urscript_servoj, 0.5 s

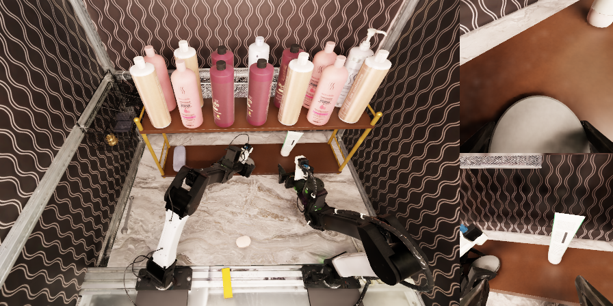R joints 21 80 23 52 10 0, 383 -195 189, 98 18 -9, 18 -98 0, 92. L joints -31 131 85 8 7 5, 504 -22 42, 60 -51 -61, -64 -77 1, 86. Camera -122 51 907, 63 1 -78, -1 -100 -2
servoj([0.3688, 1.3936, 0.4010, 0.9105, 0.1665, 0.0084]) # right
rq_move(1) # right
servoj([-0.5447, 2.2924, 1.4915, 0.1461, 0.1291, 0.0805]) # left
rq_move(17) # left

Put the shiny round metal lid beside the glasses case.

rq_move(0) # right
servoj([-0.5445, 2.2676, 1.5016, 0.1730, 0.1280, 0.0759]) # left
rq_move(31) # left
